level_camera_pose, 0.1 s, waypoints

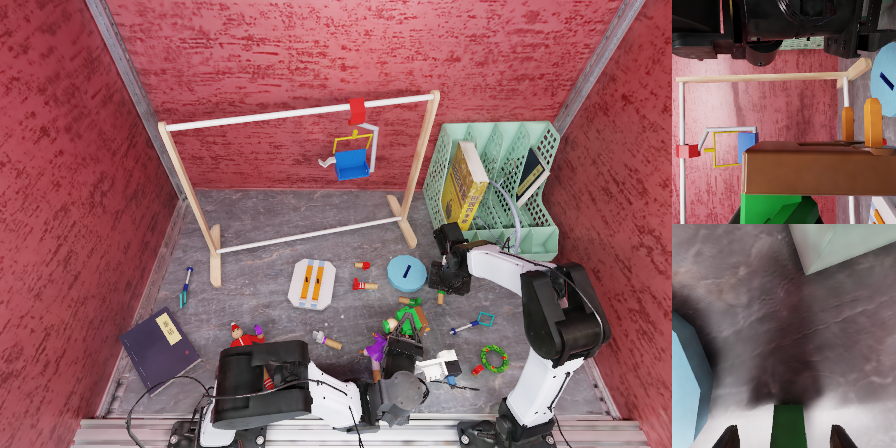R 310 860 488, 6 97 25, 96 1 -26, 47. L 163 708 315, 27 1 96, -4 100 0, 24. Camera 890, 1 77 63, 100 -2 0
R578715372506597525596501474047 L541677329527501596496600500024

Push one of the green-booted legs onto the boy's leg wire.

R578717371506597525597500474048 L541677329526502596495600500000
